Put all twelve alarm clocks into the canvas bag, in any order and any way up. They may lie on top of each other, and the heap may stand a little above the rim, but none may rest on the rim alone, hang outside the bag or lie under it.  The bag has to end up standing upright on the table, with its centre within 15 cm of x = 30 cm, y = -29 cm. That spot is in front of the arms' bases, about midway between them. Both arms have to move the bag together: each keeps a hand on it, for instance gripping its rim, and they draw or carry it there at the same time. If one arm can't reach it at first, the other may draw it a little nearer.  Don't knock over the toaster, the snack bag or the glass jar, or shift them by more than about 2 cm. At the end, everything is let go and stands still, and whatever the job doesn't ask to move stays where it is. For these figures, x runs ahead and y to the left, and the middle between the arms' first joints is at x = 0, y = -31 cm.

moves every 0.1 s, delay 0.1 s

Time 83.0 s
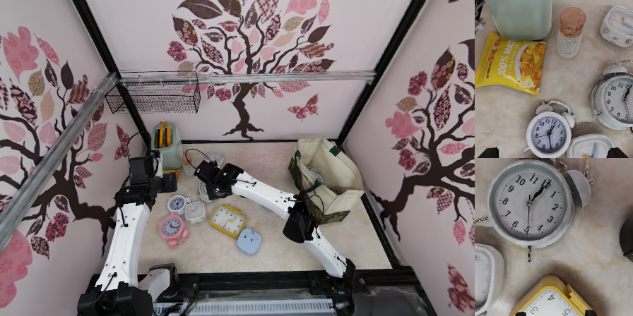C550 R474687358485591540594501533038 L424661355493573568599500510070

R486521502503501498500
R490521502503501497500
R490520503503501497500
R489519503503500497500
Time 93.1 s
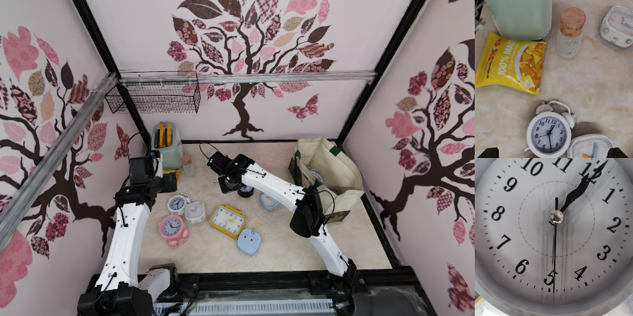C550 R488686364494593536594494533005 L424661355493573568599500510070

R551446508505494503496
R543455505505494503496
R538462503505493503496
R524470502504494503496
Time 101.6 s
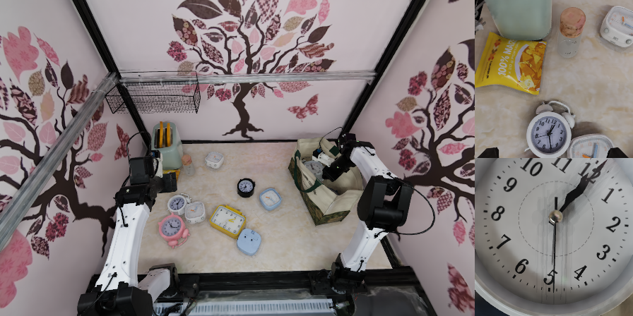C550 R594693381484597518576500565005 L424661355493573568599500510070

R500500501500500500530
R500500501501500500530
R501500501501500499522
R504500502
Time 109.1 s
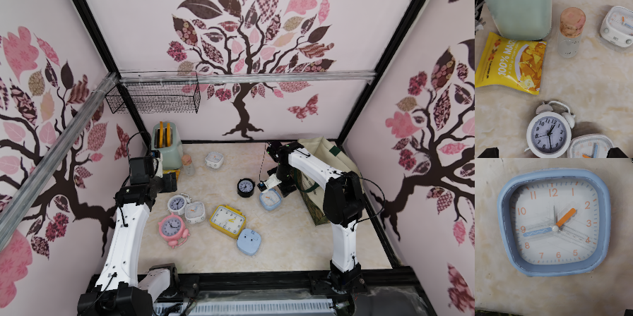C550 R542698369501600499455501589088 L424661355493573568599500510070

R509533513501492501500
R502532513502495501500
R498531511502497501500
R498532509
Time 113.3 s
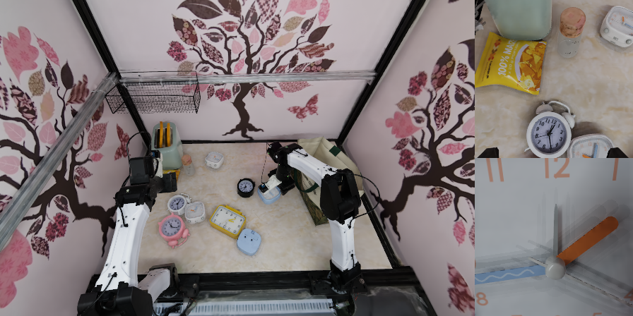C550 R543701372500600500450500587068 L424661355493573568599500510070

R507425488506524507490
R511434490506527508490
R514441491506528509490
R518444494506529510490
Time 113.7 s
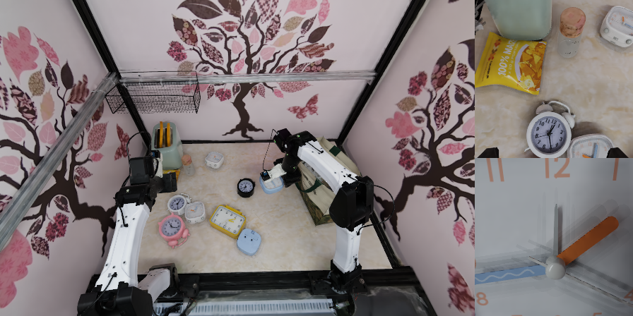C550 R544680370496600507469492595068 L424661355493573568599500510070

R519445497508529510490
R519446499509528510490
R520451500509528510490
R522454501509528511490
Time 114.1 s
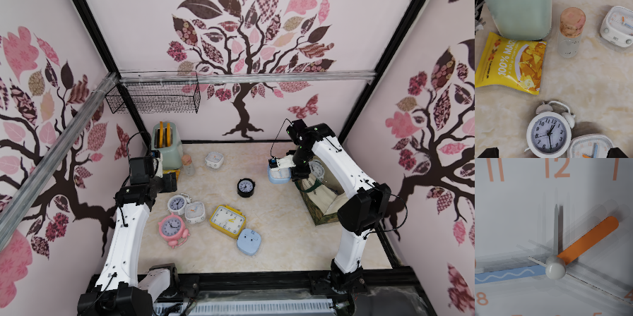C550 R551669370494599512493487599068 L424661355493573568599500510070

R524459503509528511490
R525462505509528510490
R526467508509528510490
R527470509509528510490
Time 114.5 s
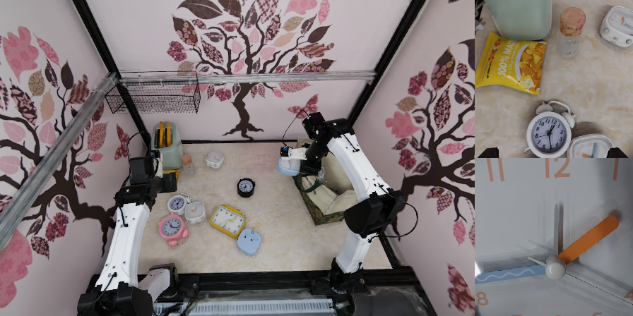C550 R561660371492598518525484596068 L424661355493573568599500510070

R528473510509528509490
R529474512509528509490
R528478513508528508490
R527482514507529508490
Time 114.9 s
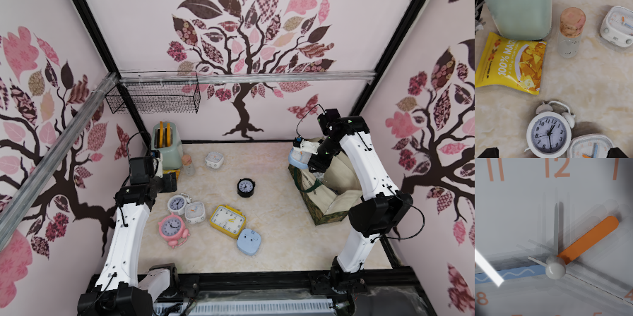C550 R572657373493597522551484585068 L424661355493573568599500510070

R525491515505528507490
R524499517502528506490
R521511519499528505490
R519519521497528504490
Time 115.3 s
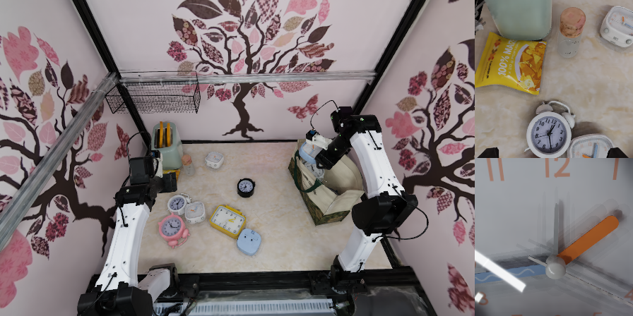C550 R580656375495597524571486570068 L424661355493573568599500510070

R516528520494527503490
R515531519494527501490
R512533519493525500490
R509530518494522500490
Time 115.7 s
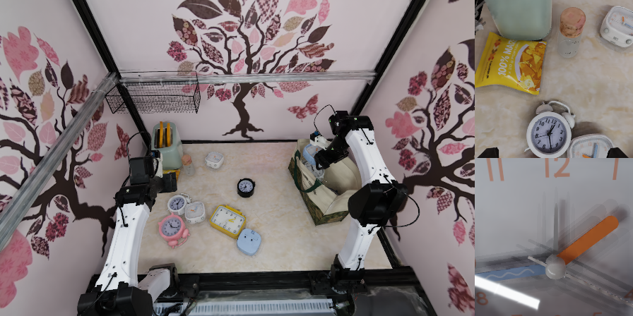C550 R585666379498599513586495551068 L424661355493573568599500510070

R507526517496519499490
R506513514500513499490
R506508512503510499490
R505506512504507499490
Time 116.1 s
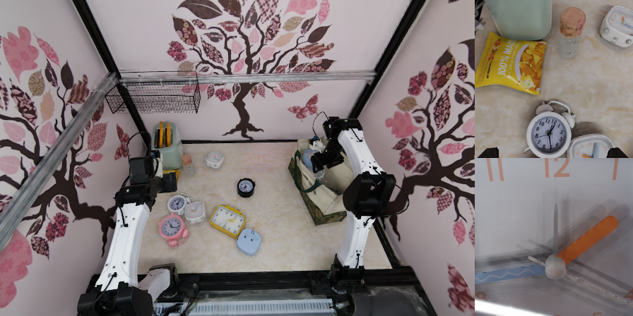C550 R587678381500600501594500534068 L424661355493573568599500510070

R505509511503506499490
R504511511503505499490
R503512511502504499490
R503512511502504499490
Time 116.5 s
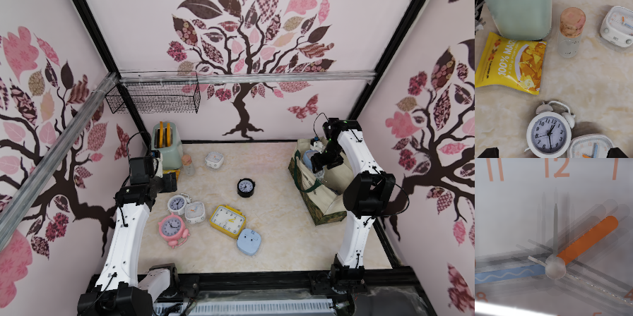C550 R587680382500600501595500531068 L424661355493573568599500510070

R504511511502504499490
R504511510502504498490
R504510509503504498490
R503507509503503498490
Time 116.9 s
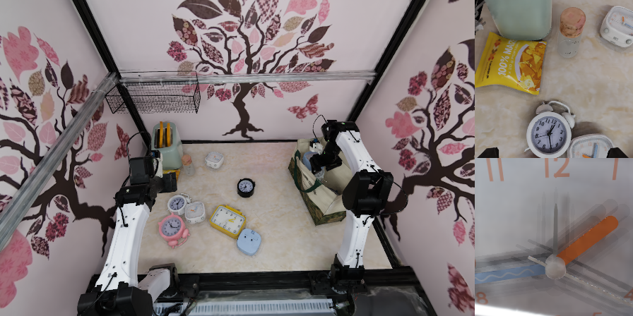C550 R587683382500600499596500529068 L424661355493573568599500510070

R503504509503502499490
R503500510504502499490
R503500510504502499490
R503500510504502499490
R503500510504502499490
R503500508504501499490
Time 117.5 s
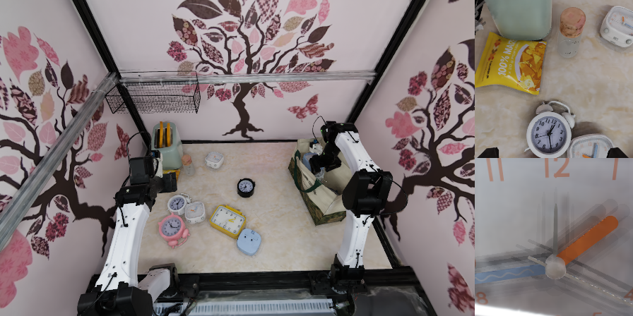C550 R587685383500600499596500527068 L424661355493573568599500510070

R502499507503501499490
R501499504
hold
hold
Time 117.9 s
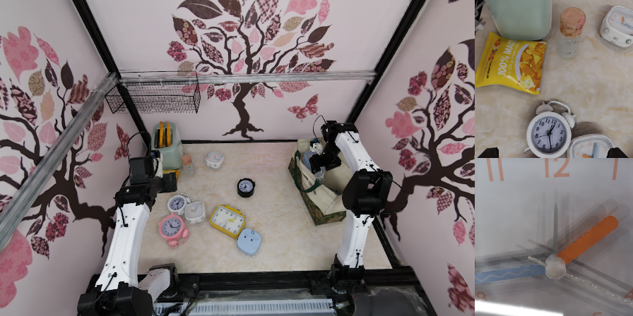C550 R588685384501600502596499526068 L424661355493573568599500510070

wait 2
R500502500
R500505500
R500507500
R500510498
R500511497
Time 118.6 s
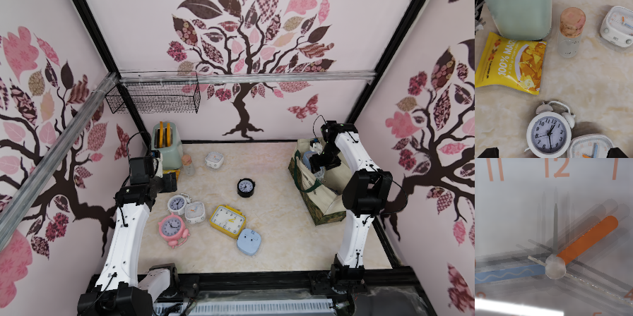C550 R588686385501600503597498526068 L424661355493573568599500510070

R500510498
R500509498
R500509499
R500508498
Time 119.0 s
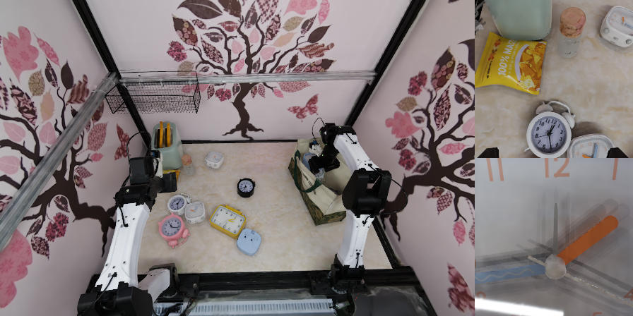C550 R588689385501600502597498526068 L424661355493573568599500510070

R500509497
R500511495
R500500500500500500490
hold
